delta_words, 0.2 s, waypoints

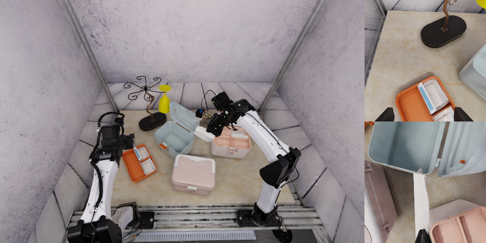R 140 633 480, -35 91 23, 43 -6 90, 1. L -280 655 446, -6 65 75, 100 0 8, 60. Camera 900, 1 76 65, 100 -1 0

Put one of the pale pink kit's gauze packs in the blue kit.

R left 45 up 10 away 6 tipaway 5 cw 7 tipleft 9 close 1 L right 0 tipaway 0 open 1
